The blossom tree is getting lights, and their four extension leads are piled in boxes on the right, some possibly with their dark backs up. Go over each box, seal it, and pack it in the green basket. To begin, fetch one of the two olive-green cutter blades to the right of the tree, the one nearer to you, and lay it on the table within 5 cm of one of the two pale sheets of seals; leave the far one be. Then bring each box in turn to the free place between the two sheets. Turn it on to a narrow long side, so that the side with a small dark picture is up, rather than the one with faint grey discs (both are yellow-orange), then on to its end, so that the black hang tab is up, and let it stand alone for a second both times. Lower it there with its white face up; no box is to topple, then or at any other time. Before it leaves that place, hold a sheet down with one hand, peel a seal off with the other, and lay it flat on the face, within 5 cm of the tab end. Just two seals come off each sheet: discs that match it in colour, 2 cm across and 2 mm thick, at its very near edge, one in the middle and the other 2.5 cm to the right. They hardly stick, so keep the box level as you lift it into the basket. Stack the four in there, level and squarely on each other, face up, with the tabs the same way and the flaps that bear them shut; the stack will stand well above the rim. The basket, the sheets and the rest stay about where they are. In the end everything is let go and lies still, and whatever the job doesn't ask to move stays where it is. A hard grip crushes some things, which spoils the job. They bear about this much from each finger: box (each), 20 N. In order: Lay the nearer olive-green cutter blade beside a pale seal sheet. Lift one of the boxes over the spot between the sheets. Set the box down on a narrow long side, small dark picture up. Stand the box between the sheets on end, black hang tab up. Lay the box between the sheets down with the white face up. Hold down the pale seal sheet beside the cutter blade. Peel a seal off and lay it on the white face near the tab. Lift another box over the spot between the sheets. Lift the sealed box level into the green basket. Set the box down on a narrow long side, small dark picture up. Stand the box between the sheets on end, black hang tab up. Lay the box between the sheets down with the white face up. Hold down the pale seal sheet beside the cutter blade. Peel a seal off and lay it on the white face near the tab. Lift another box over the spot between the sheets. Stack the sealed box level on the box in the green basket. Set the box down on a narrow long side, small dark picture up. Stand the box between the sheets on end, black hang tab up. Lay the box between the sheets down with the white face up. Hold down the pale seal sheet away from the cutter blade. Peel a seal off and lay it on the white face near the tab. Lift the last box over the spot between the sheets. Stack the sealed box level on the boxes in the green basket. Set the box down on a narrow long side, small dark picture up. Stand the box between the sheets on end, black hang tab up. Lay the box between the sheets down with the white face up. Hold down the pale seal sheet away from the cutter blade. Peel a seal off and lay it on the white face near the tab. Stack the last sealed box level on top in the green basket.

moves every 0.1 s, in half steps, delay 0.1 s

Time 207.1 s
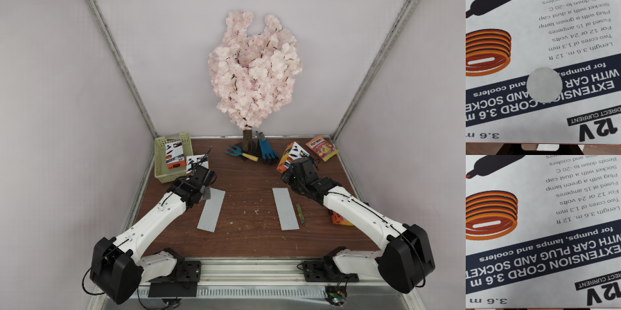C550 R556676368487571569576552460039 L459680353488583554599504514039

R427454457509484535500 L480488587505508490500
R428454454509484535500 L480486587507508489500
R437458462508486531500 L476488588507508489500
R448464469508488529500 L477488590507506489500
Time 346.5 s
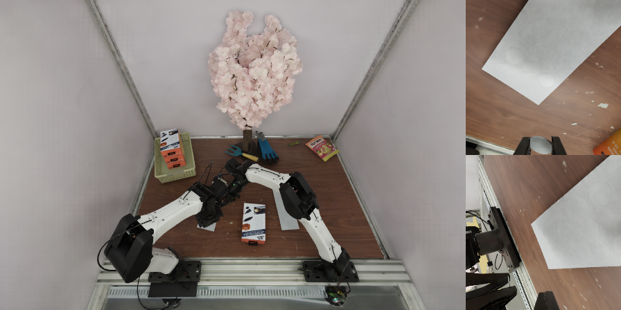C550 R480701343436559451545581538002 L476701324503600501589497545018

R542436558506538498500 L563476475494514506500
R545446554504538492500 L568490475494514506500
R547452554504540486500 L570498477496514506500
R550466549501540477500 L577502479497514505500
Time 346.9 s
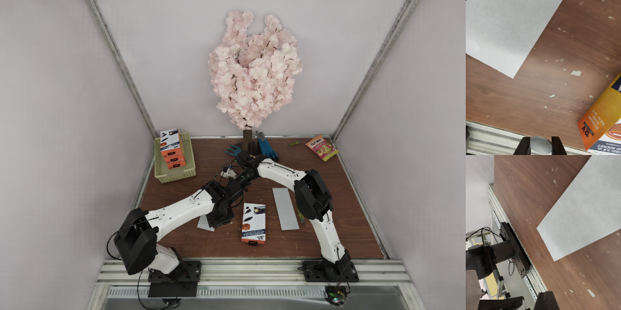C550 R487692350429560462553580528002 L487696320502600499594498534018

R556478542498540469500 L580504482497514503500
R563488536494540462500 L581504484499514503500
R571494531490540457500 L582504486499514503500
R575490530490542457500 L583504483499516503500
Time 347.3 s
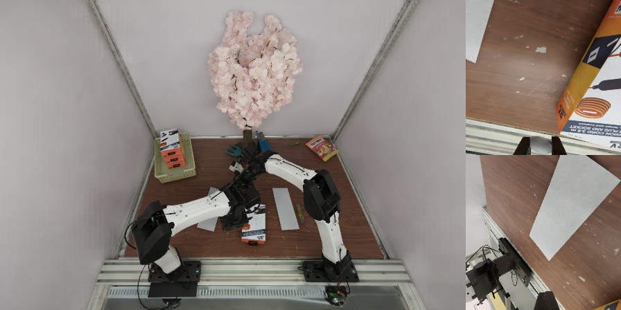C550 R494690356432568473567573515002 L500696317502600499597499524018

R578482531494542458500 L585506482499516503500
R581476528496542457500 L575512484499516504500
R584476525496542457500 L566520484497514505500
R588478524496544457500 L547526489497510505500
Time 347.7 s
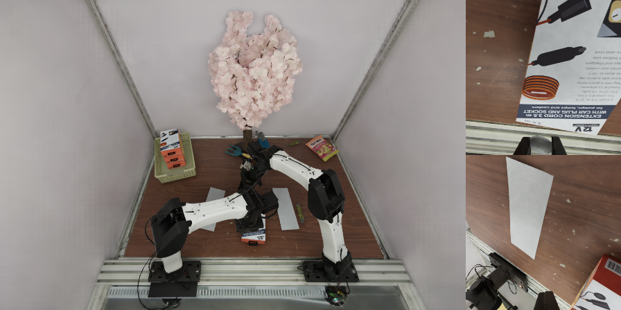C550 R505690359443579479581558497002 L514697314502600499599498513018

R593482520496544457500 L531532492497506505500
R594482517496544457500 L518526496
R595478515498544456500 L515520499
R597478514500544456500 L513514502
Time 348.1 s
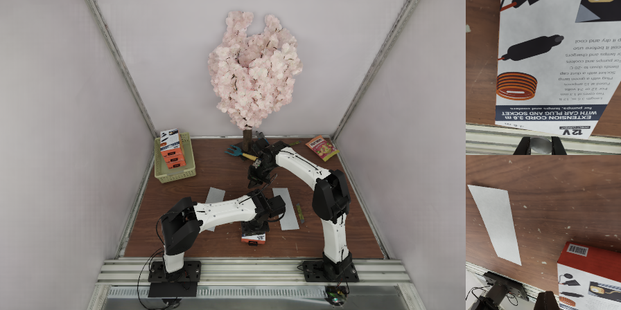C550 R516689361456588484589541478002 L518700313500600498600500510018

R602478508499544454500 L511512501
R606478507499544454500 L509512501
R609478504499544454500 L508512499
R606478501502542455500 L508512499
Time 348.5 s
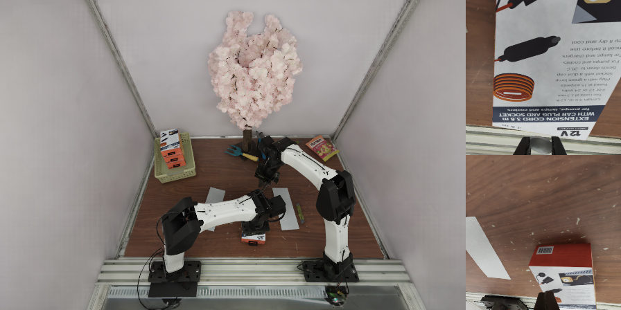C550 R529689362471595488589522459002 L519700313501600498600500510018

R599478499503538459500 L506510500
R585480497504532463500 L506504500
R575484496504526467500 L504500501
R568488494503522472500
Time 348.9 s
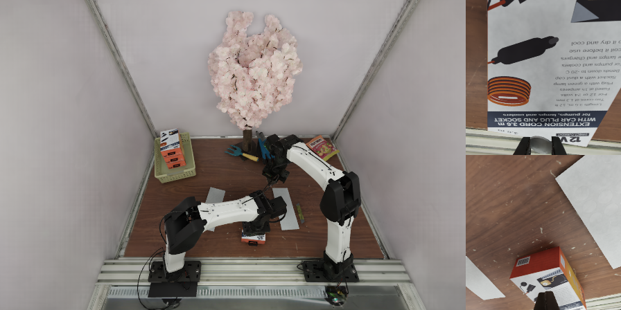C550 R540687362484598491583508445002 L519702313500600498600501510018

R559488495504520473500
R555488494503516476500
R550490492503514478500
R544490494503512482500
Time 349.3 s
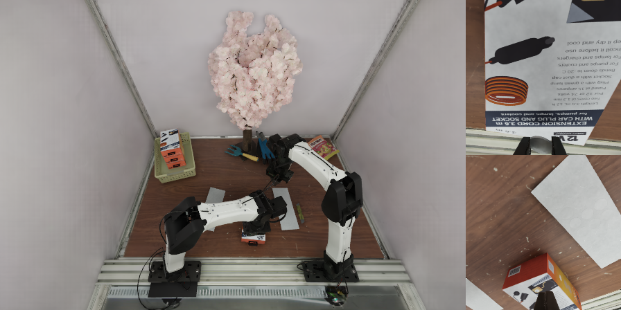C550 R545686362492599491579501439002 L520702313500600498600500510018

R542490494503512482500
R544490494503512482500
R544490494503512482500
R540490493503508484500
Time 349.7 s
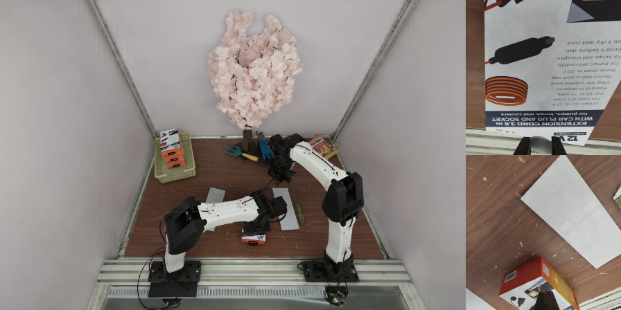C550 R548686362495599491576498435002 L520702313500600498600500510018

R534490493504506486500
R530490494504504486500
R528490495504504488500
R526492496503504489500
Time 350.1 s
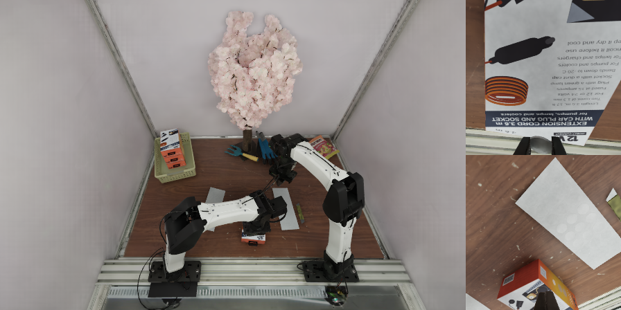C550 R549686362497600491575497434002 L520702313500600498600500510018

R526492496503504489500
R522492495503502491500
R516494497502502493500
R510498499
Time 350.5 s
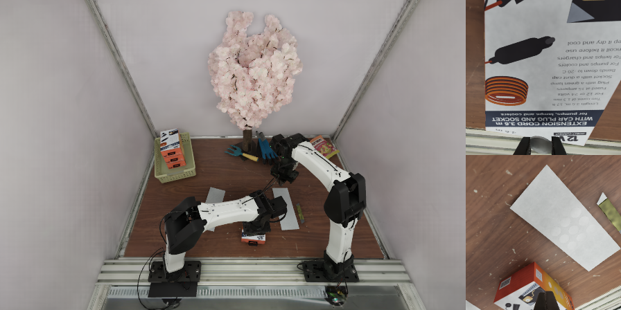C550 R552685361500600493574495433002 L520702313500600498600500510018

hold
hold
hold
R496502501
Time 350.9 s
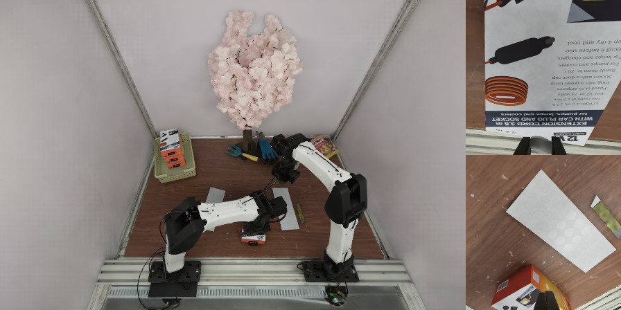C550 R553685361502600493574494433002 L520702313500600498600500510018

R496502499
R496502501
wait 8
R498502501501500502540 L500506500
R498502501501500502540 L500512500
R498502501500500500539 L500518500
R498502501500500500519 L498524501
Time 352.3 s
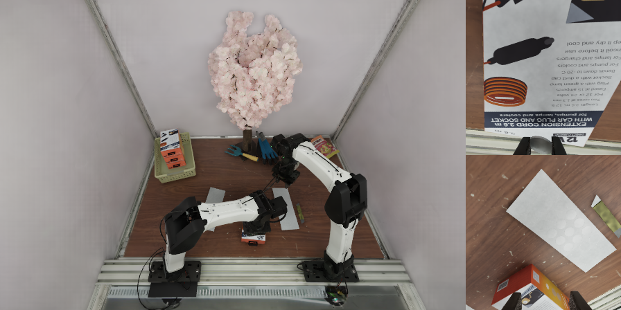C550 R553685361502600493574494433045 L520702313500600498600500510018

R498502501500500500510 L496526499
L496524499
L497516499
L498512501
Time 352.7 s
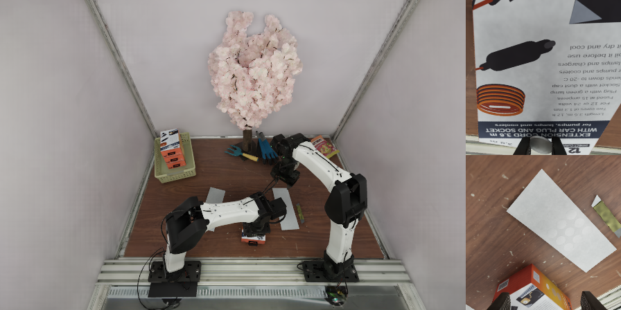C550 R553685361502600493574494433059 L520705313500600498600500510018

L497508499
L496508499
L493508498501500502524
L493508498501500502524
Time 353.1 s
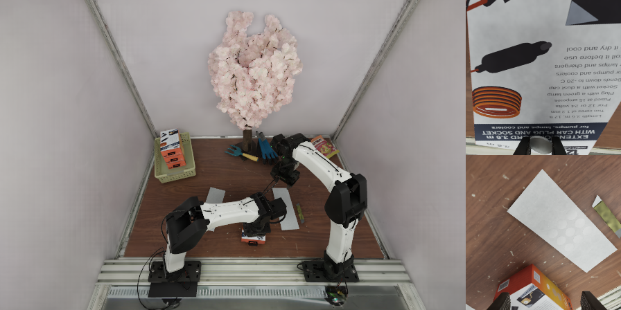C550 R553685361502600493574494433059 L520705313501600498600500510023

L496506499501500502514
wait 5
L501494502501500497500
L503486501503500495500
L503472503505500490500
L506458504506500487500
L507446502510502484500
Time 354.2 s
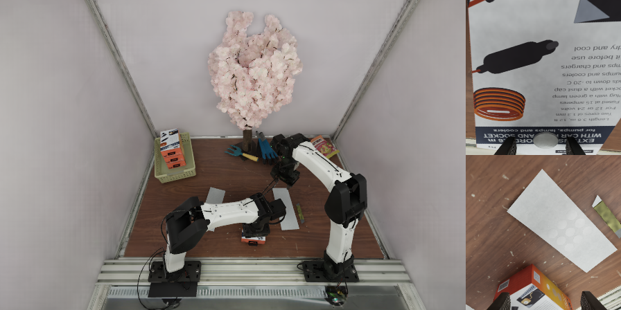C550 R553685361502600493574494433059 L520706313500600498600500510041

L508438499513502483500
L504448488522504489519
L500462481530506496519
L492482471540508506510
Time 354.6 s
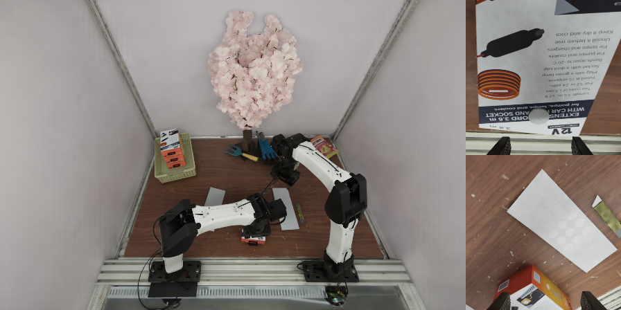C550 R553685361502600493574494433059 L521700311506600503600494507055

L487494468547508510500
L485498473553508508500
L488494483556506503500
L494486500546502498500
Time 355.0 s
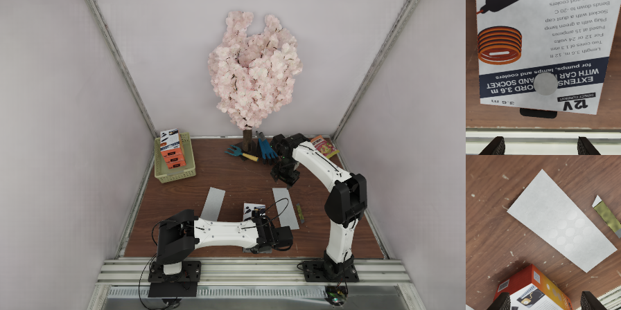C550 R553685361502600493574494433059 L519704301499597522600502497059

L498480507542502492500
L501480508537502490500
L497484505535502491500
L500482500530504490500
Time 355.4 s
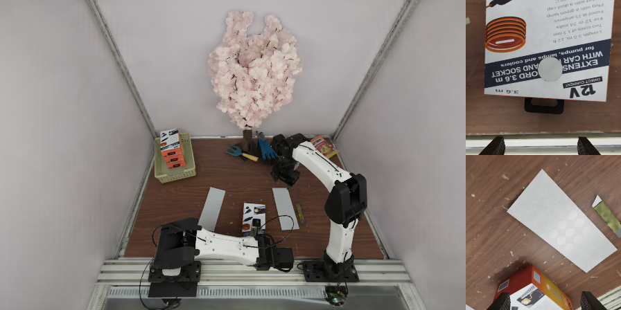C550 R553685361502600493574494433059 L518705298499592539600504493059

L503478508524502490500
L503478509522500491500
L502478506522502491500
L500482500525504492500
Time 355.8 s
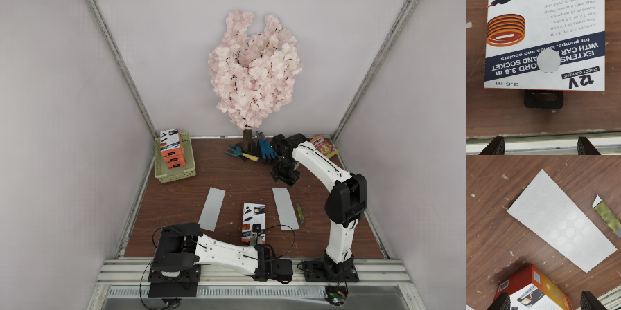C550 R553685361502600493574494433059 L518706297502588548600503491059

L499484503519504494500
L501482508516502492500
L502482512513500494500
L500482513511500494500
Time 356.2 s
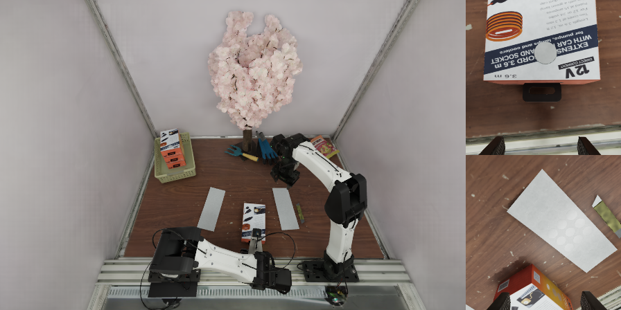C550 R553685361502600493574494433059 L517706295505584553599502488059

L501480510509500495500
L499482511507500496500
L501482510507500496500
L501482508505500496500
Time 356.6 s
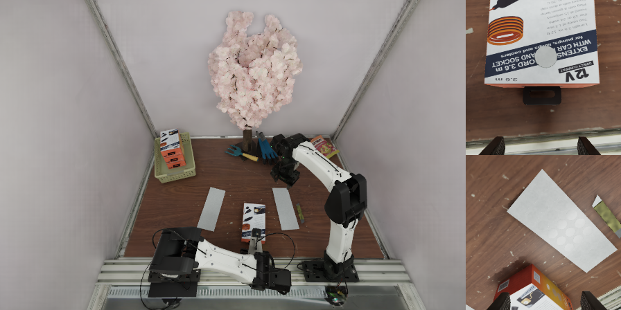C550 R553685361502600493574494433059 L517706296505583555599502488059

L500486506
L499490503
L498496501
hold
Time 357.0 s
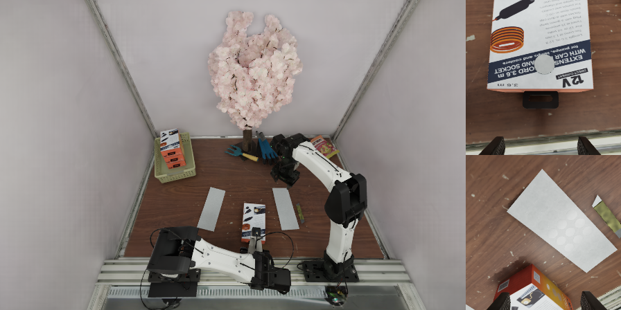C550 R553685361502600493574494433059 L518704297507582557599500488059

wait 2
L498516507
L500532513
L501548521
L507560527
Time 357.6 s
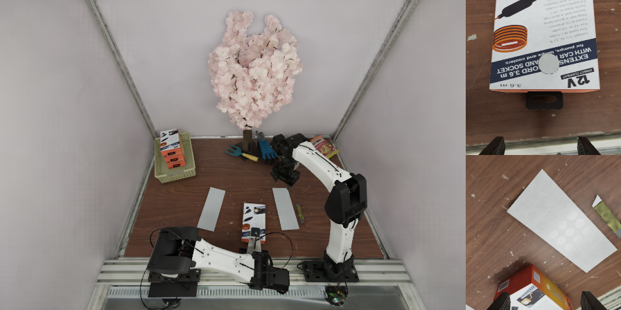C550 R553685361502600493574494433059 L517706297506582557599500488059

L512554530
L518546528
L519534525
L518528523
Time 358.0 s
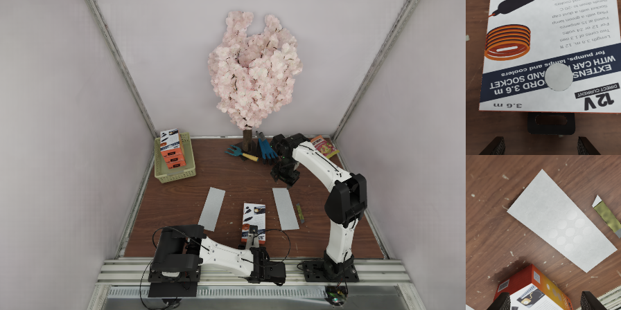C550 R553685361502600493574494433059 L516711302506582557599500490059

L512524517
L509522509
L506518504
L505518503
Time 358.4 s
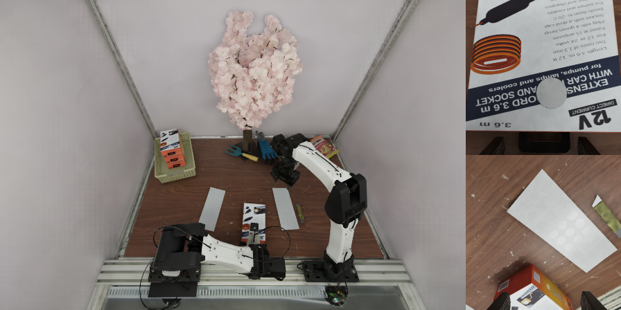C550 R553685361502600493574494433059 L518713304508582557599498489059

L503518503
L501518504
L501516504
L501510502
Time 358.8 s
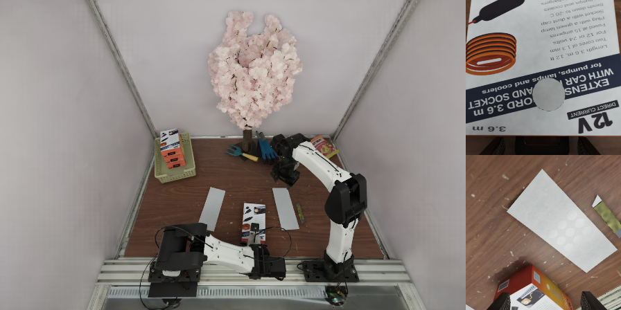C550 R553685361502600493574494433059 L518714304507582557599500488059

L502504499500500500476
L501502497500500500476
L499500498500500500487
hold
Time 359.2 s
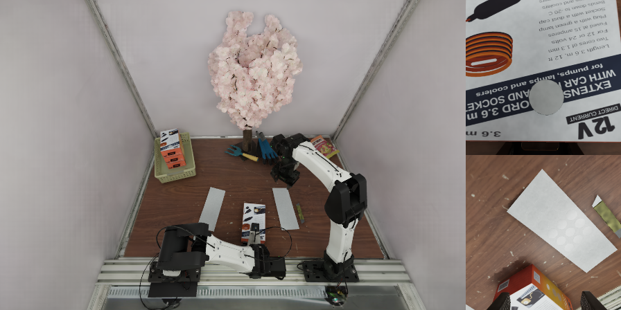C550 R553685361502600493574494433059 L518715305507582557599500488039

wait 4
L500494500
L503488501
L502472499
L502458499
L502448499
L506440500
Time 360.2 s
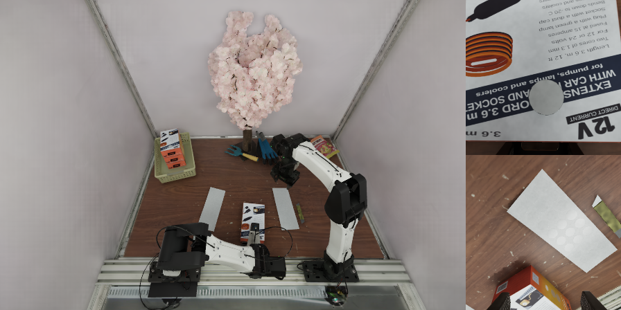C550 R553685361502600493574494433059 L517714305505582557599503488039

L508444499500500494500
L510452499500500494500
L508464499500500494500
L508468499500498494500
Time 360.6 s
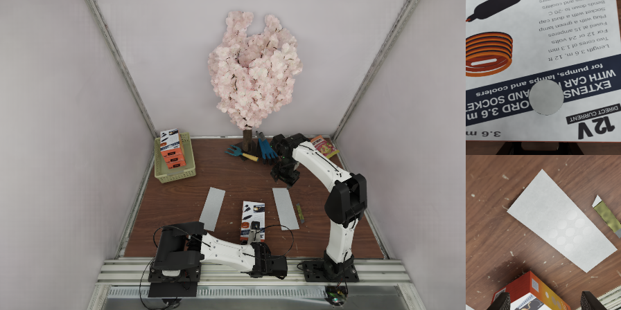C550 R553685361502600493574494433059 L517710305504582557599504488039

L511470501499498492500
L513470500499498490500
L515470499499498490500
L515470499499500490500
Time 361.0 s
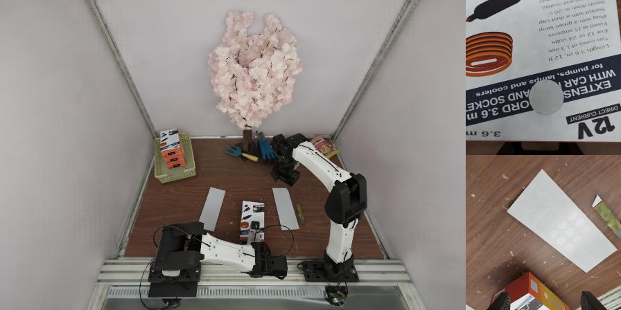C550 R553685361502600493574494433059 L516710305503582557599505488039

L515474499499500490500
L508484499500500494500
L504496499
hold
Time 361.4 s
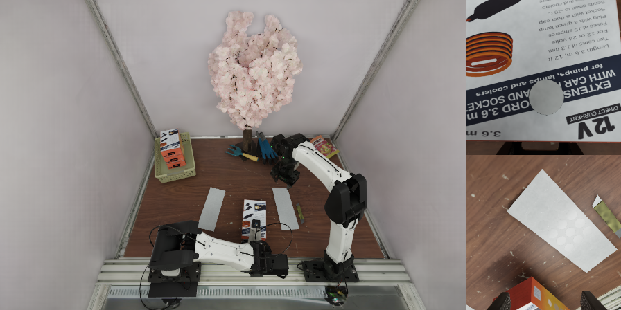C550 R553685361502600493574494433059 L518706305507582557599500488039

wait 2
L492494507
L484486516500498500500
L463460535500496500500
L441440557500492500500
L422426570501492504500
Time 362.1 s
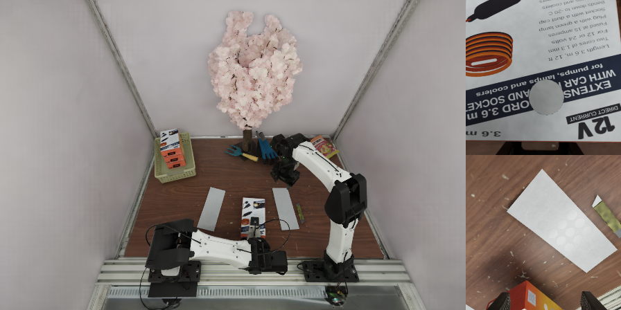C550 R553685361502600493574494433059 L517702308507582557600498491039

L411428574501494508500
L408436571500498513500
L407442569499498515500
L416454559499500515500
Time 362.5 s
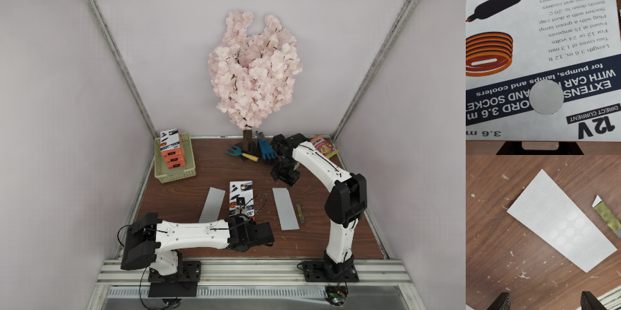C550 R553685361502600493574494433059 L505687321505581559600494499039

L429466553496502514500
L440472549497504509500
L447472551498504507500
L450470552499504504500
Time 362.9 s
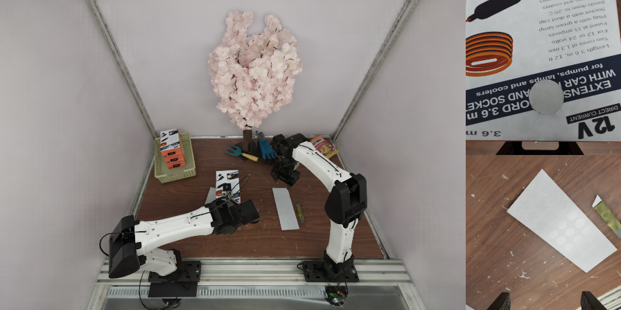C550 R553685361502600493574494433059 L492681331498581558600499504039

L451470556
L454468557500506500500
L456466559500506500500
L463464561503506497500
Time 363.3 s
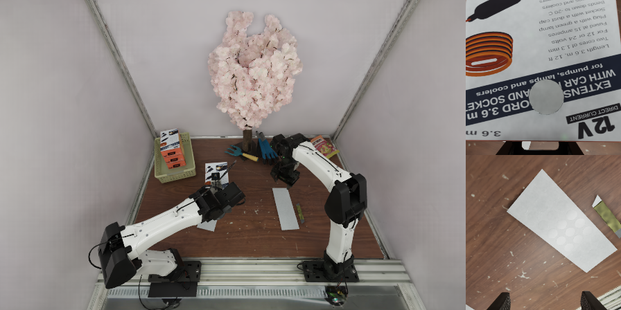C550 R553685361502600493574494433059 L481677339494582557600502508039

L466462564503506497500
L466462564504506494500
L465460566504506494500
L466460568506506494500
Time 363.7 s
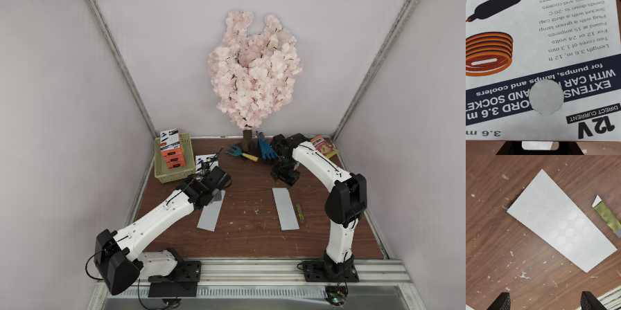C550 R553685361502600493574494433059 L471672348491583555599503512039

L466460570506506494500
L470462573507508496500
L470466575505508496500
L469468578505508496500
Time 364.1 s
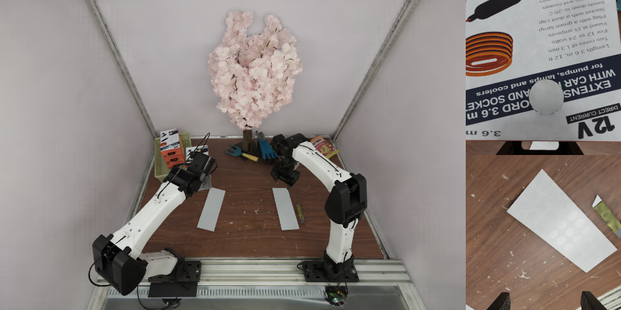C550 R553685361502600493574494433059 L462666357490583555599502515039

L467466578507506496500
L465470579507506496500
L463472580507506496500
L462482582507506496500
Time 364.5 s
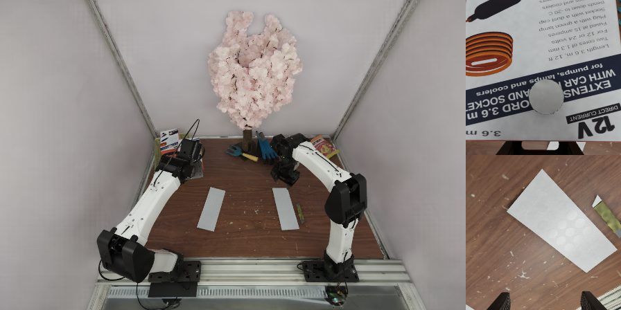C550 R553685361502600493574494433059 L453662367489583555598501518039

L460486583508506497500
L461492585509506497500
L458492588511506496500
L457492592511504496500
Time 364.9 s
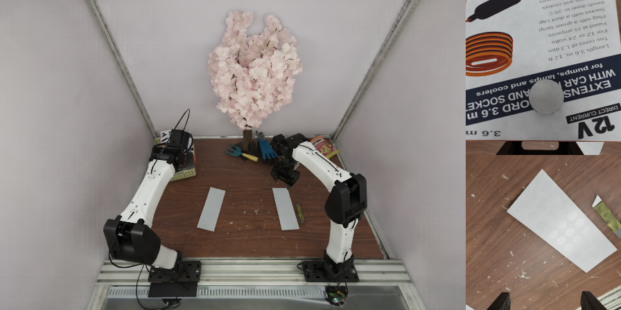C550 R553685361502600493574494433059 L443662376487584553598502521039

L455492593513504496500
L454492595514504497500
L453492594514504497500
L451490594514504497500
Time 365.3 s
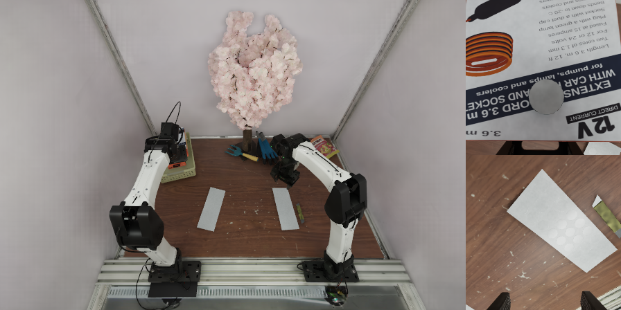C550 R553685361502600493574494433059 L434663386486584552597501524039

L451492594514504497500
L449494593512504498500
L451496592512504498500
L468496570512506498500
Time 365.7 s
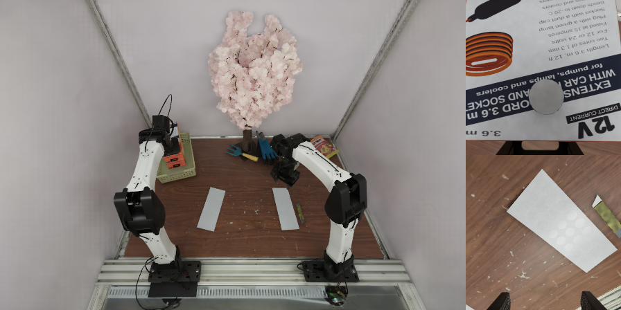C550 R553685361502600493574494433059 L424662397485584553596500527039

L475508559510506499500
L480514553508506497500
L483512552510504499500
L486520547508504497500
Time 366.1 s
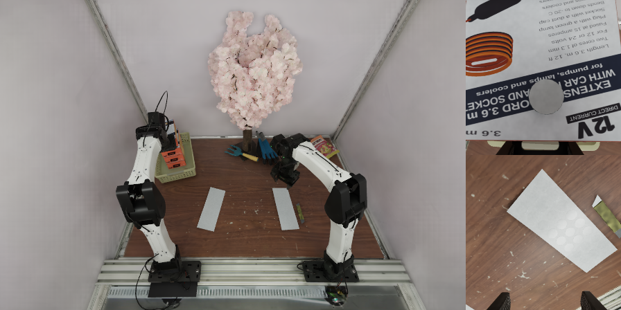C550 R553685361502600493574494433059 L419664403484583553596500528039

L492524539506504498500
L494524540508506497500
L496518539508506499500
L497516537508506499500
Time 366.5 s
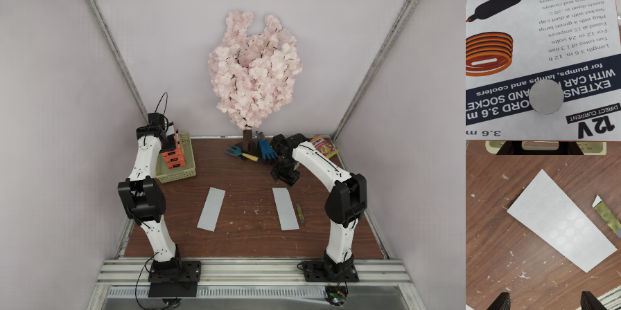C550 R553685361502600493574494433059 L418668404485585551596501528039

L497516535508506499500
L499520534508504497500
L499522534506504498500
L498524532506504498500
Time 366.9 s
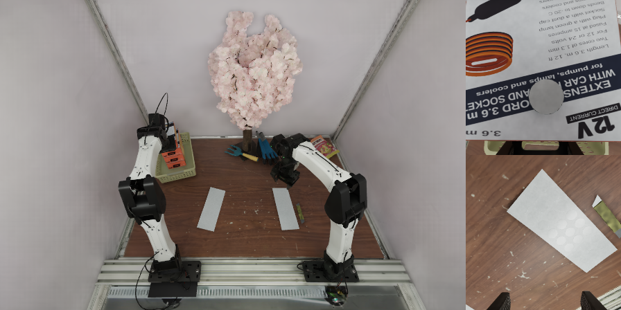C550 R553685361502600493574494433059 L418669405485585550596501528039

L498524532506504498500
L499518530508504497500
L499512530508504497500
L499512530508504497500
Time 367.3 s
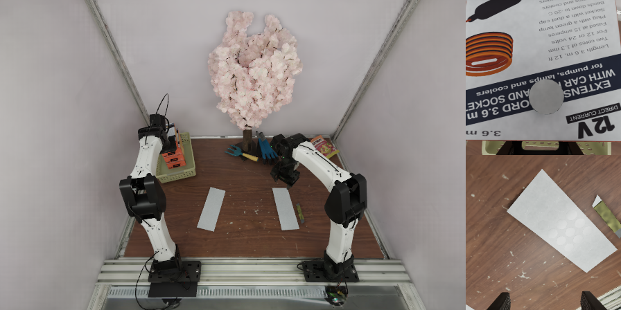C550 R553685361502600493574494433059 L418671405485586549596501528039

L499512528508504497500
L499512528508504497500
L499510528508504497500
L500508525508504497500
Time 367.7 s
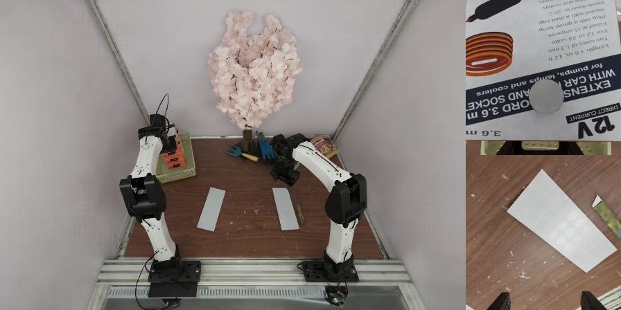C550 R553685361502600493574494433059 L418672406485586550596500528039

L500506519506504498500
L501498510
L501498504
hold
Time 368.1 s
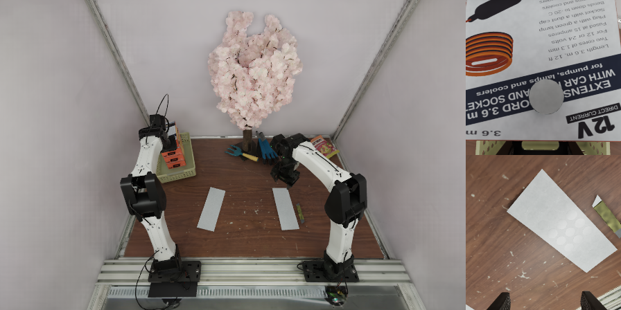C550 R553685361502600493574494433059 L417672409487584552597499526039

hold
L499502496
L499502496
hold
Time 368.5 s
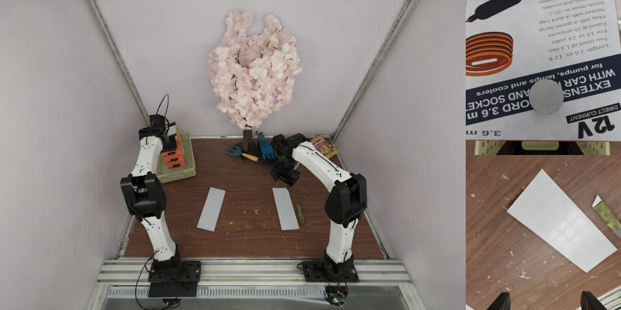C550 R553685361502600493574494433059 L417673409487584553597499526039

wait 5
L501504497
L501508497
L500510500498500501500
L501506502498500501500
L501504502
L501504502
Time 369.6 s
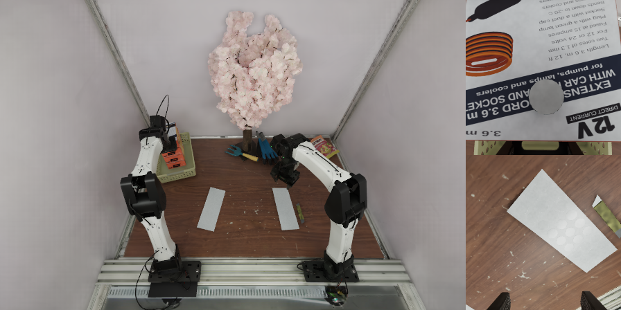C550 R553685361502600493574494433059 L417674409487585552597499526039

L501504502498500501522
L501504502498500501522
L501504502498500501512
L501504502
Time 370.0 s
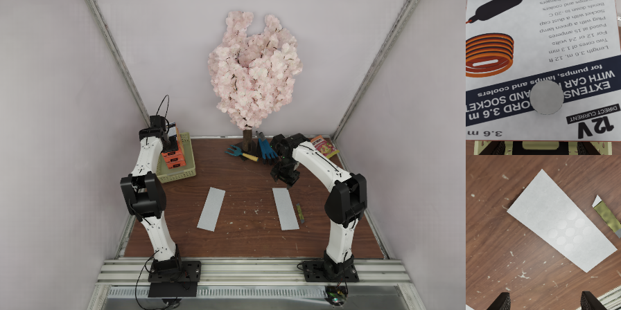C550 R553685361502600493574494433059 L417674409487585552597499526059

hold
hold
L501496502
L501494502
